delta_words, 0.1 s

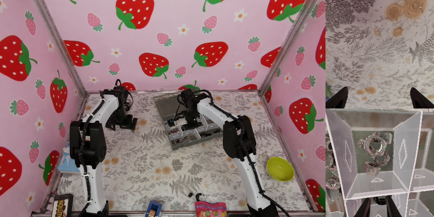R 105 854 574, -19 98 9, -27 -14 95, 26. L -212 798 525, 0 100 0, 99 0 -12, 96. Camera 900, -2 77 64, 100 2 0

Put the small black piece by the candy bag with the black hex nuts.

R right 6 up 29 near 3 tipaway 0 close 1 L right 0 tipaway 0
